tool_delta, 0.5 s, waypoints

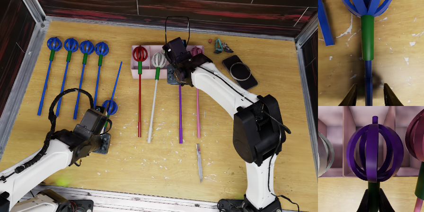R 91 769 460, 1 89 46, 100 -2 0, 15. L -190 826 230, 7 94 33, 98 -1 -20, 40. Camera 846, 2 92 40, 100 -2 0

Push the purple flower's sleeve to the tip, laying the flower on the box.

R502497502502502500499 L496498505501500500499
